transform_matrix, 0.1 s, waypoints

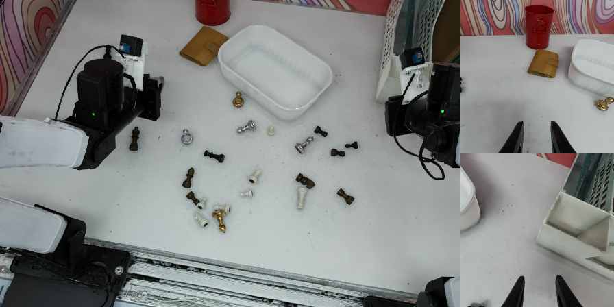R 395 -244 89, 75 13 -65, 30 -94 15, 32. L 352 238 106, 89 -16 -42, -14 -99 8, 30. Camera -121 3 717, 48 8 -87, 17 -98 1
right matrix: 0.594 0.300 0.746 0.395 0.309 -0.942 0.132 -0.244 0.742 0.152 -0.653 0.089; gripper: 0.032
left matrix: 0.429 -0.138 0.893 0.352 0.009 -0.988 -0.157 0.238 0.903 0.075 -0.422 0.106; gripper: 0.030

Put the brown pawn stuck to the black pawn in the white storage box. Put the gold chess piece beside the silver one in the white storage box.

right matrix: 0.635 0.524 0.567 0.376 0.541 -0.826 0.158 -0.212 0.552 0.206 -0.808 0.089
left matrix: 0.502 -0.166 0.849 0.352 -0.062 -0.986 -0.157 0.199 0.863 0.026 -0.505 0.099
